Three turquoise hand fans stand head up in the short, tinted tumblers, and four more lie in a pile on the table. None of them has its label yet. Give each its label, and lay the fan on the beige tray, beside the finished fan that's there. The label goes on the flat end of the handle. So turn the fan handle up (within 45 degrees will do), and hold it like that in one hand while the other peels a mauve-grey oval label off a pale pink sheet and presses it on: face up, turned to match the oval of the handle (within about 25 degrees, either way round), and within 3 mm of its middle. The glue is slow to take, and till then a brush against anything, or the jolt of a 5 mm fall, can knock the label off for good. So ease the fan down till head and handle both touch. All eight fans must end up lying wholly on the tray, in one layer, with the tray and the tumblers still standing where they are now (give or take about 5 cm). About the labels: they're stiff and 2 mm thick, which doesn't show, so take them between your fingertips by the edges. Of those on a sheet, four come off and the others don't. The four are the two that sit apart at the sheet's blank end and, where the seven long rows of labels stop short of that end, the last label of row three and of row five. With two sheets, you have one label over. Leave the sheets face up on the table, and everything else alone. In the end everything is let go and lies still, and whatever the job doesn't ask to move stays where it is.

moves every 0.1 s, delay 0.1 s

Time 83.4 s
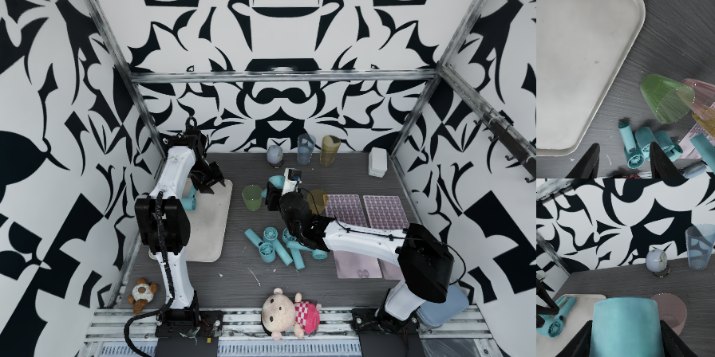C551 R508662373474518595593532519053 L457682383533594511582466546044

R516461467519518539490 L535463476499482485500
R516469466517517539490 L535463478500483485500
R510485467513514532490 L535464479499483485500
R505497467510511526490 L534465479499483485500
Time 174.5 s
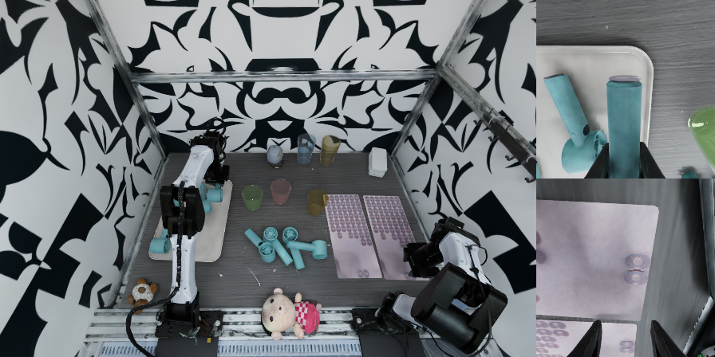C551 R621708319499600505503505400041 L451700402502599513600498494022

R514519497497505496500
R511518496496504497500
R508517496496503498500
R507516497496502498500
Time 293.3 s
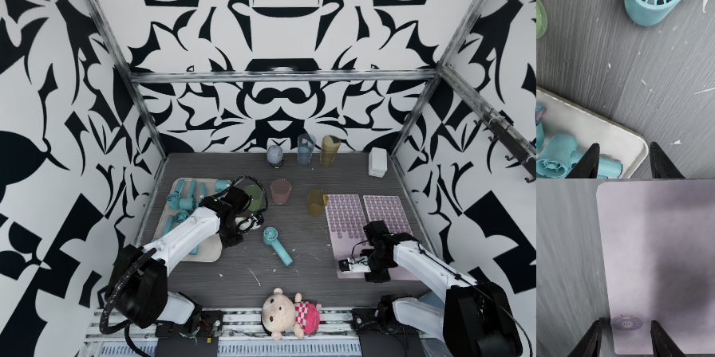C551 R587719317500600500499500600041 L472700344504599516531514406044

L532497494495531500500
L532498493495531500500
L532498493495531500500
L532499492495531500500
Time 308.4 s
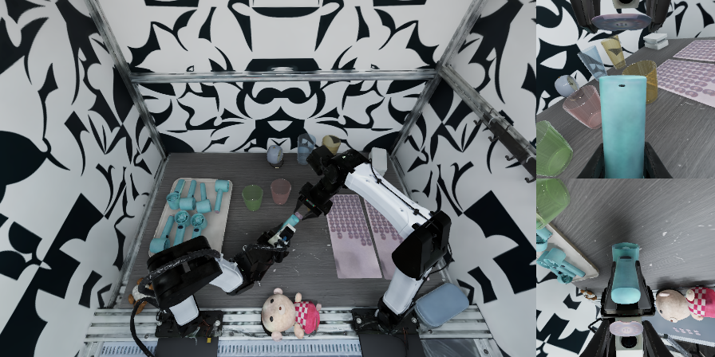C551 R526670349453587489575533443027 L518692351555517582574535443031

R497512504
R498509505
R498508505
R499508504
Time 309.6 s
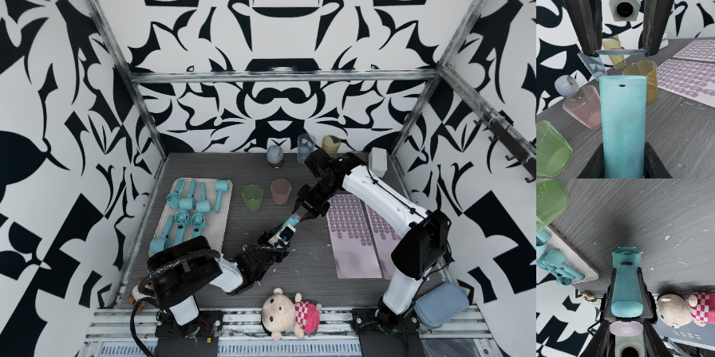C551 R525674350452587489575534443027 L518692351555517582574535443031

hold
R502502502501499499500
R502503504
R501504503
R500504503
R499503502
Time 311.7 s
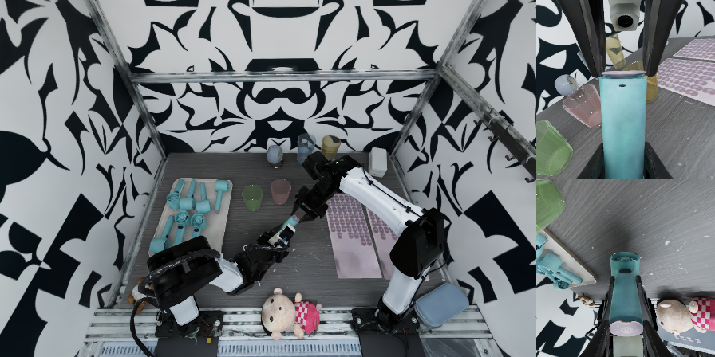C551 R524677351453588489576533444027 L518692350555518582574535443031

R498500499 L500497500
R498500499 L500497501
L500497501
L501497500
L502497500
L502497500
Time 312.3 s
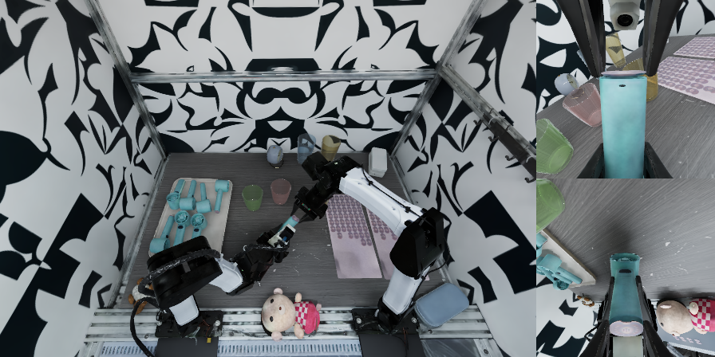C551 R524678351453588490576533444027 L517693350555518582574535443031

L501497501
L501497500
L502497500
L502497500
L502497500
R500499499499500500514 L501497500
R500499499499500500509 L502496500
R500499499499500500505 L501498500
R501499501
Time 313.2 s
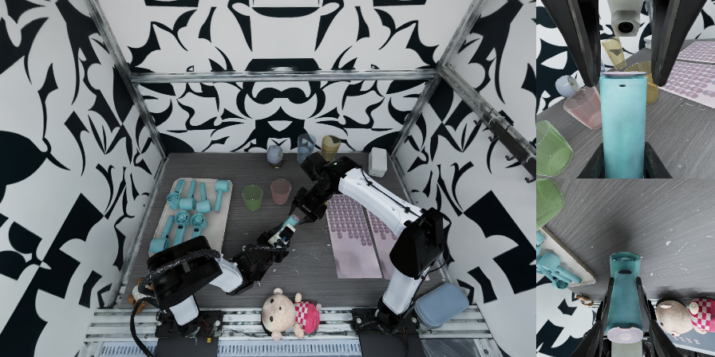C551 R523678350454588489576533445038 L518691351555516582575534443031

R503499502 L499504501
R502499502 L499505501499500503490
R502499502 L499505501499500503490
R501499501500501500505 L499505500499500503490
R501499501500501500505 L499504500
R501499501 L499503500
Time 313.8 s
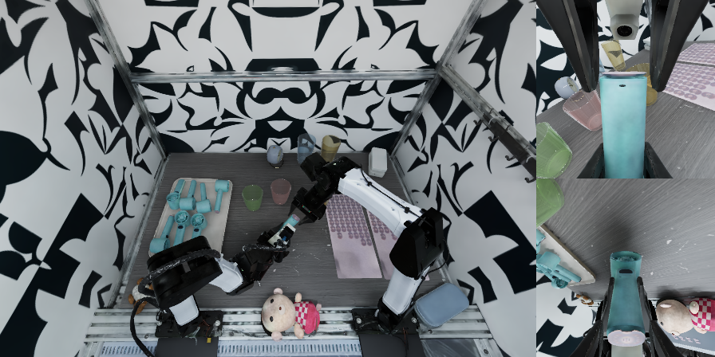C551 R523678350453588489576534445040 L518691350556516581574534442031

hold
hold
hold
hold
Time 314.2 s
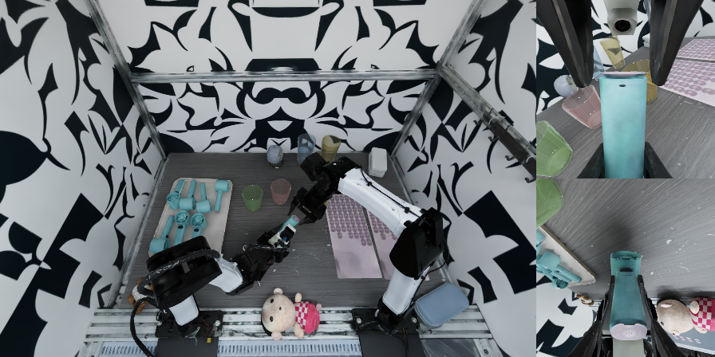C551 R523678350453588489576533444041 L518692350556517581574535442031

hold
R505494500499500500500
R509489499499499499500
R511482502500499500500
R511478504
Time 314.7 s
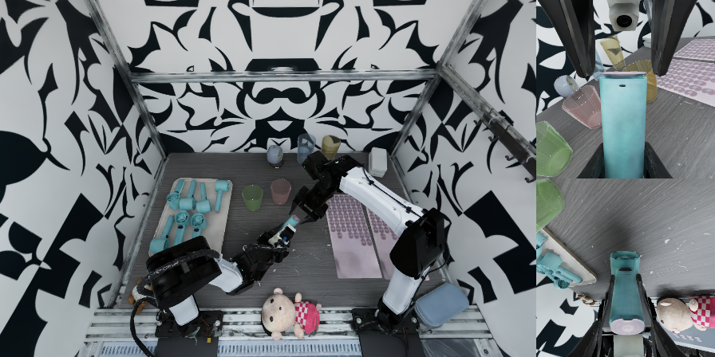C551 R524676351453588489575533443041 L518692350556517581574535442031

R523486503507494497509 L490508500493497502490
R535496500512489493509 L479517499486494505490
R532503497511489492505 L479518500486494505490
R537500496513488492500 L478524500485494506490
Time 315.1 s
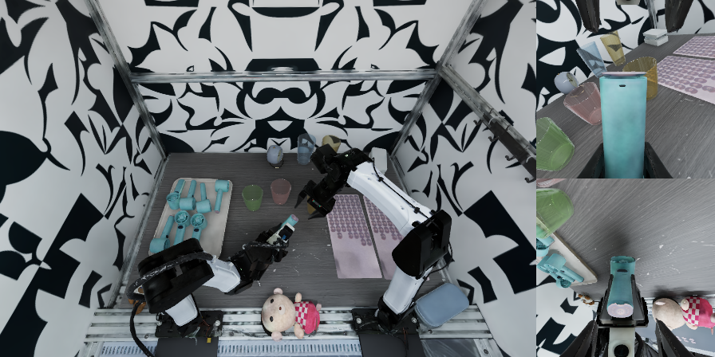C551 R531672352455589492577534447049 L516691350554521581574533442031

R539498498516487492500 L479532498483495508490
R546500498518487491500 L469530498479492509490
R549499500519486490500 L461522499476490507490
R547498502520486490500 L456515499474488506490
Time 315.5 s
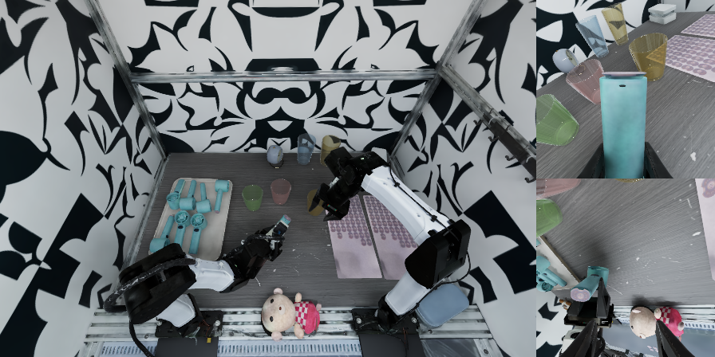C551 R543672351462592499584534457049 L509696351548535580576529442031

R546499503521485490500 L455516498473487506490
R546501503521485489500 L455522494471488507490
R546500504521485489500 L454526491469488508490
R545499506521484489500 L453525490469488508490
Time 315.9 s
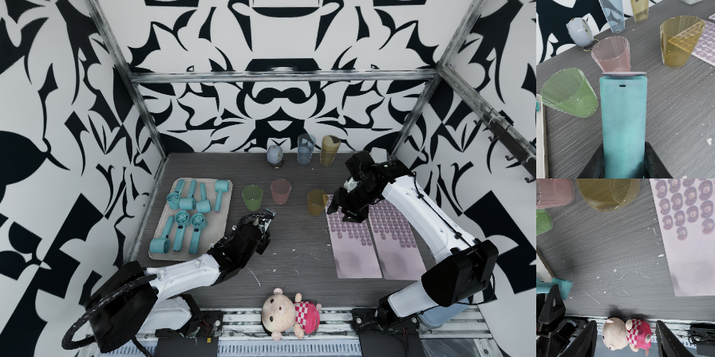C551 R557672349469594510590533471049 L496693354537551578583519448031

R545499506521484488500 L455521489469488507490
R544499506521484488500 L456518488470489506490
R544498505521484488500 L457516487470489506490
R544498504519487489500 L457516486470489506490
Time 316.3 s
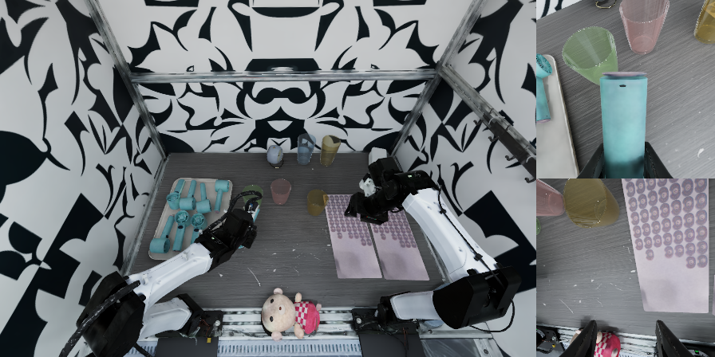C551 R571672348475594523595528486049 L483694355525570567589511456031

R544499503518490489500 L458515485470489506490
R529500504513491492500 L458518484469489506490
R514500505509492494500 L458519483468489506490
R503499507506493496500 L458519482468489506490
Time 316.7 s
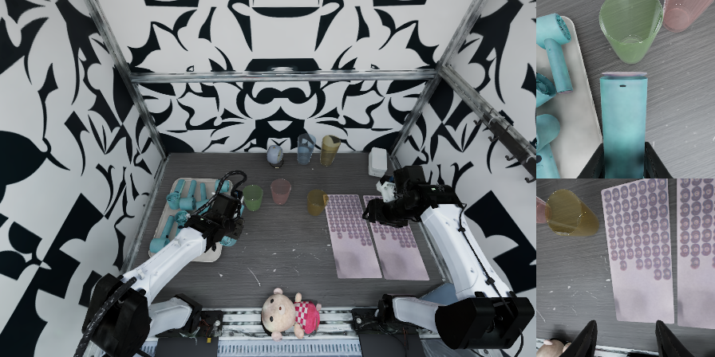C551 R584671347481592534597522494049 L470694356515584553594505467031

R501500506505495497500 L461516482469489505490
R501501505504497498500 L473515481475493504490
R501501505503498498500 L476516481477495504490
R501500504503498498500 L479516482478496503490
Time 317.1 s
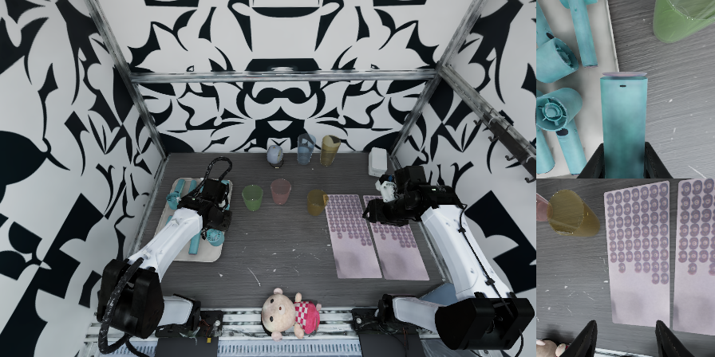C551 R584672348481592535598521498049 L459695357506593536598502478031

R501498503503499498500 L477515485479495503490
L483513486483496503490
L488513486486497502490
L490514487487498502490
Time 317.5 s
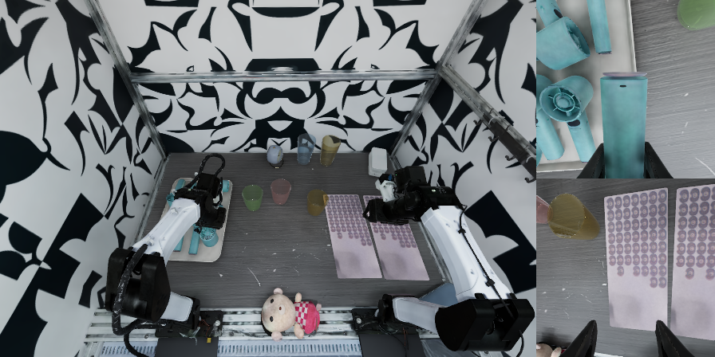C551 R584671349482591537598520500049 L453696357503597526599501483031

L489514489488497502490
L489514491488497502490
L490513491488497502490
L489513491489497502490
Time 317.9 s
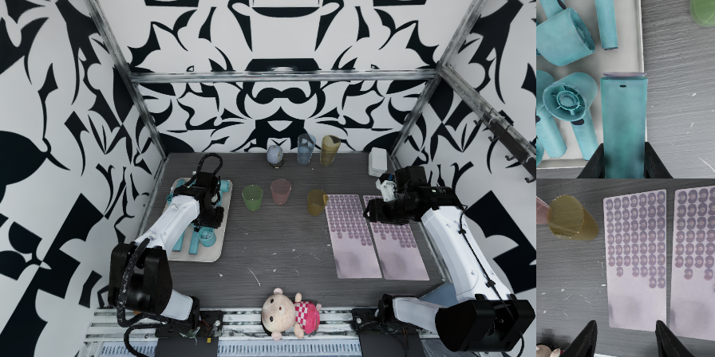C551 R585671349482591538598519500049 L451697357502597522599501486031

L490512490489497501490
L493511488490498501490
L496510487490499501490
L498510486490500501490
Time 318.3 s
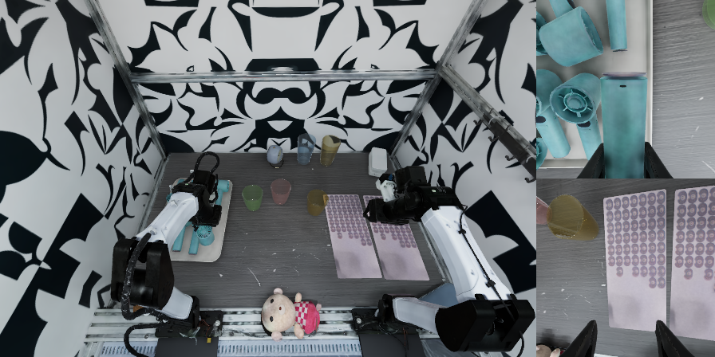C551 R585671349482591538598519500049 L449698358501598521599502488031

L498510486490500501490
L498511486491500501490
L498509488492500501490
L498506491494500501490
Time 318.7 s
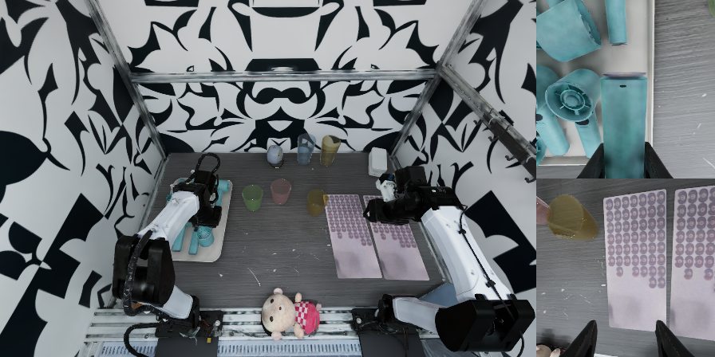C551 R585671349482591538598519500049 L449699357500599516599502488031

L498504494496500500490
L499502497
hold
hold
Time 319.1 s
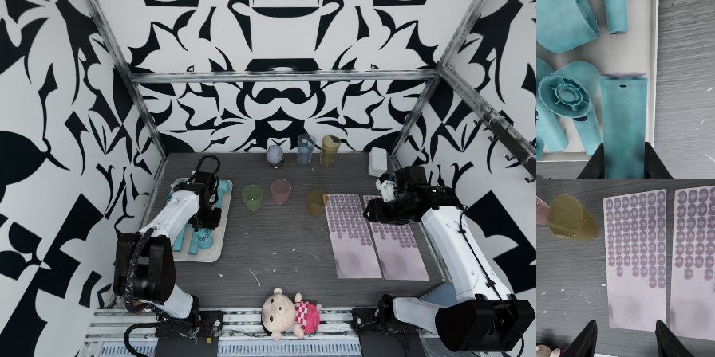C551 R585671349482591538598519500049 L448701355500599513599501488031

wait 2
L500507503503500501490
L500515506504500502490
L500524505503500502490
L501529503
L501531503
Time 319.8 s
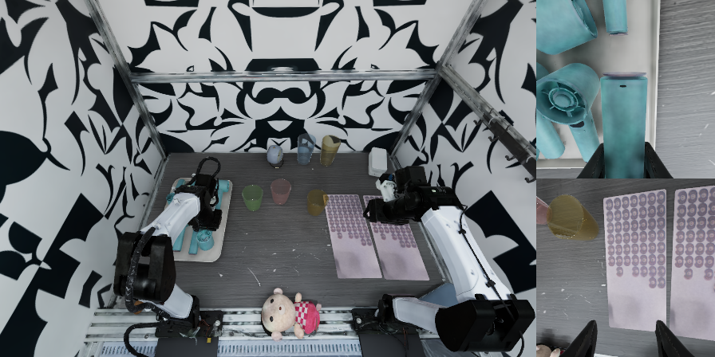C551 R585671349482591538598519500049 L448704356500599514599501488031

L500530502
L500526502
L500523502
L500520501501500501490
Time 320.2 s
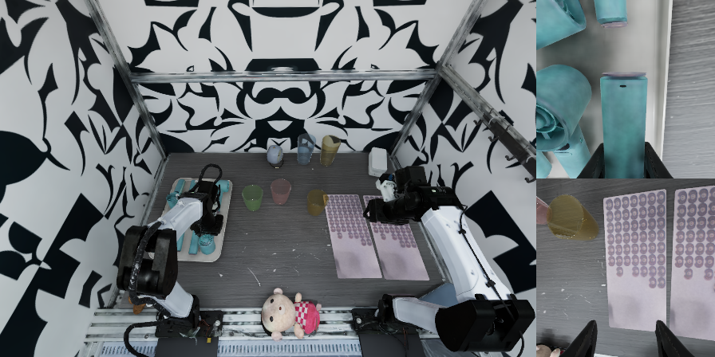C551 R585671349482591538598519500049 L448713355500599513599501488031

L500518500
L500516499
L500514498
L500513497499500502490
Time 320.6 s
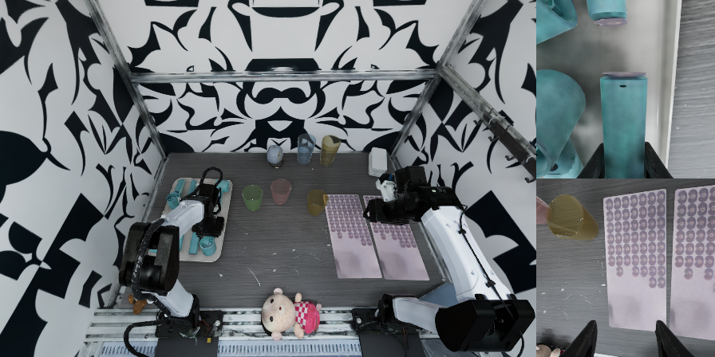C551 R585671349482591537598519500049 L448717356500599514599501488031

L500513497
L500513496498500502490
L499513496
L499511495
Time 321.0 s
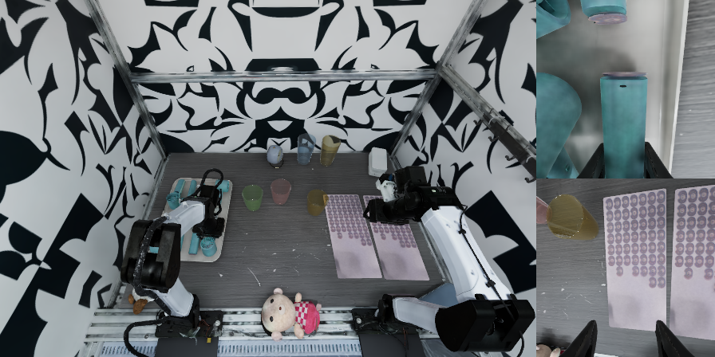C551 R585671349482591537598519500049 L448719356500599513599501488031

L499509494498499502490
L499509494
L499509495
L499509495
L499509495
L499507494499500502507
L499504494
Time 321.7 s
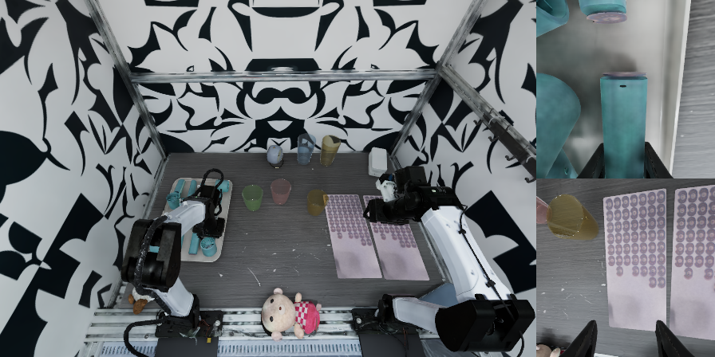C551 R585671349482591537598519500050 L448719356500599513599502488031

L499503494499500501514
L499502494499500500505
L499500496499500500509
L500497499500500500505
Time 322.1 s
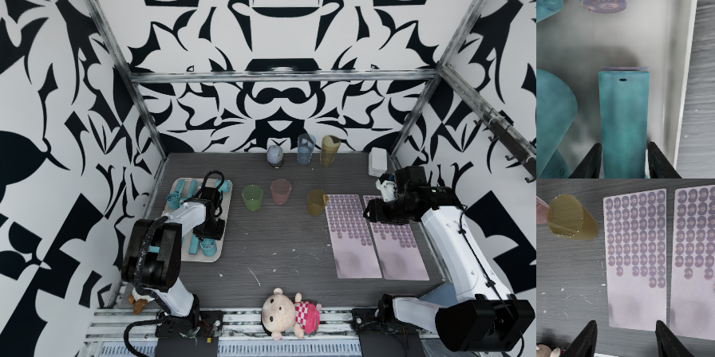C551 R585671349482591537598519500050 L448720355499599513599503488040

L500489495499500500505
L500480491497499500500
L500468489
L500456491
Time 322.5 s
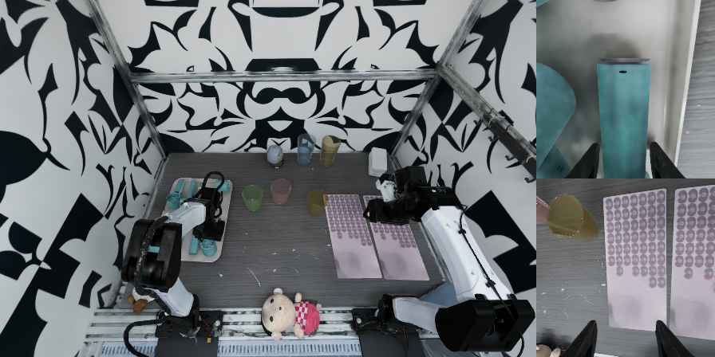C551 R585671349482591537598519500050 L448720353498600510599503488044

L501446494504500500500
L501444492505500500500
L501445488508500500500
L501446485511499501500
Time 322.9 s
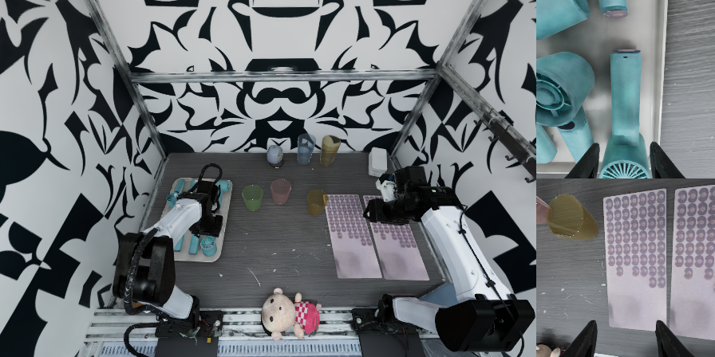C551 R585671349482591537598519500050 L448707352499599514599503488044

L501447483515499500500
L501449483518500500500
L500465487513499500500
L499482490506499500500
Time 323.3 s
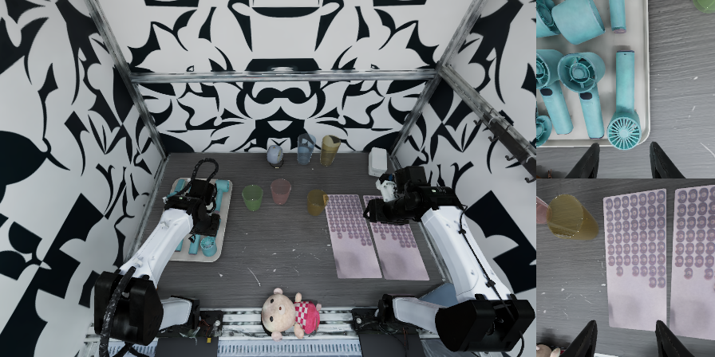C551 R585671349482591537598519500050 L449691348499596530599504488044

L498496494
L498500495
L498499496
L499498496
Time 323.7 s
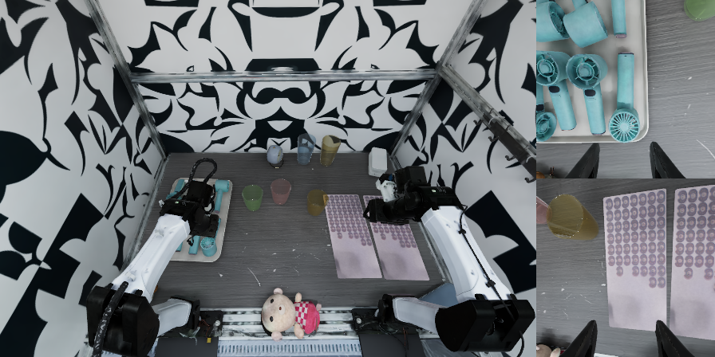C551 R585671349482591537598519500050 L449689347499595532599505488044

L499498497
L499497498
L499497499
L500497500
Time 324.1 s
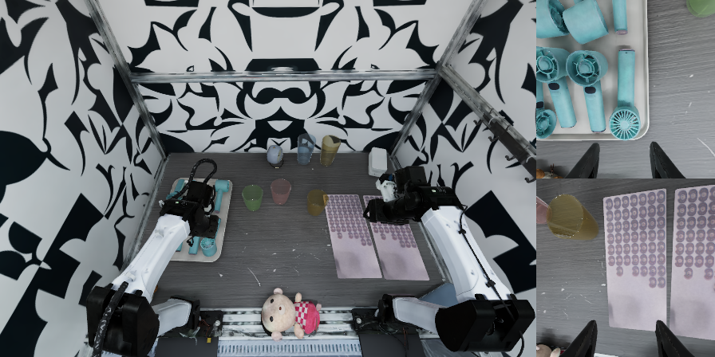C551 R585671349482591537598519500050 L449689346499595531599505489044

L500498500
hold
hold
hold
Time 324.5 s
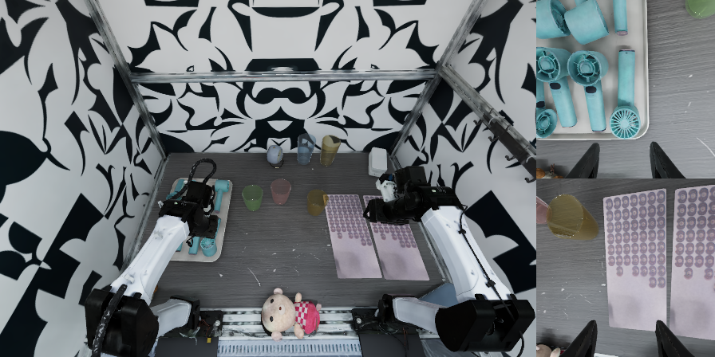C551 R585671349482591537598519500050 L449688346499595532599505489044

hold
hold
hold
hold
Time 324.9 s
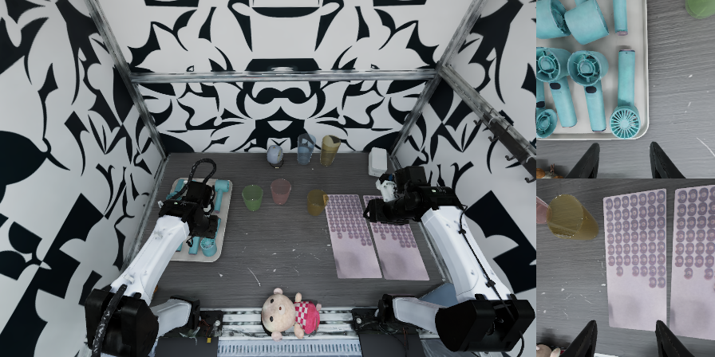C551 R585671349482591537598519500050 L449688346499595532599505489044

hold
hold
hold
hold
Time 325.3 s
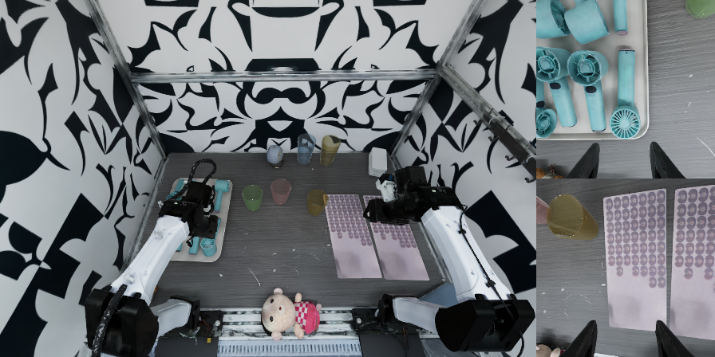C551 R585671349482591537598519500050 L449688346499595532599505489044

hold
hold
hold
hold
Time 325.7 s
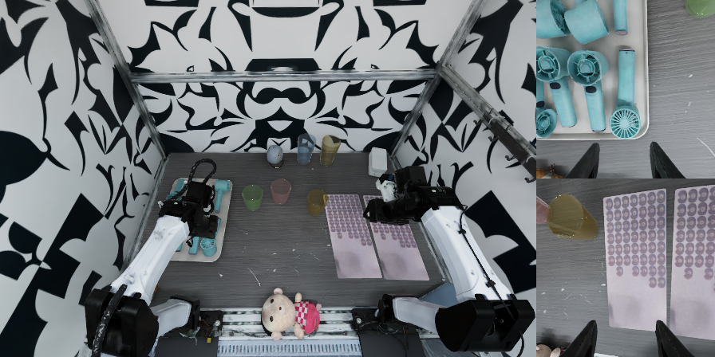C551 R585671349482591537598519500050 L449688346499595532599505489044

done
